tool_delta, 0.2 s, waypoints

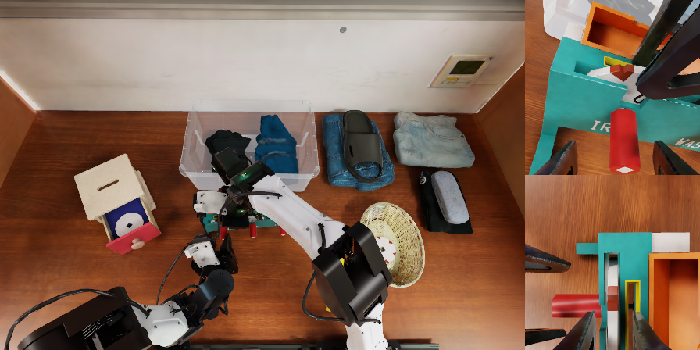R -96 717 255, -40 92 -4, -9 1 100, 20. L -105 752 209, 6 37 93, 93 -37 9, 45. Camera 820, 1 88 47, 100 -1 0

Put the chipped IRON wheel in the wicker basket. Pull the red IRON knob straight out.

R500500500499500501499 L498506502500499500501
